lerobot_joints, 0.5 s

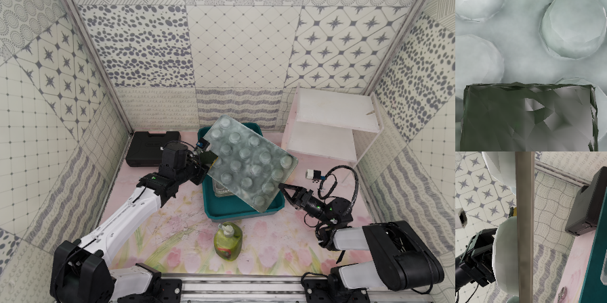R joints 9 82 11 81 -46 76, 283 -137 203, 57 81 11, 35 -12 -93, 4. L joints -22 73 58 -17 5 16, 363 141 236, 73 -41 -55, -57 -80 -16, 51. Camera -119 55 884, 64 0 -77, 0 -100 0
{"right_j1.pos": 9.3, "right_j2.pos": 82.0, "right_j3.pos": 10.7, "right_j4.pos": 81.2, "right_j5.pos": -46.4, "right_j6.pos": 76.1, "right_grip.pos": 4, "left_j1.pos": -22.3, "left_j2.pos": 73.4, "left_j3.pos": 57.5, "left_j4.pos": -17.3, "left_j5.pos": 5.1, "left_j6.pos": 16.0, "left_grip.pos": 55}

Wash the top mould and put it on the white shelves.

{"right_j1.pos": 9.2, "right_j2.pos": 81.7, "right_j3.pos": 10.7, "right_j4.pos": 84.3, "right_j5.pos": -47.3, "right_j6.pos": 76.1, "right_grip.pos": 0, "left_j1.pos": -39.0, "left_j2.pos": 71.6, "left_j3.pos": 54.4, "left_j4.pos": -13.8, "left_j5.pos": -10.9, "left_j6.pos": 7.0, "left_grip.pos": 50}
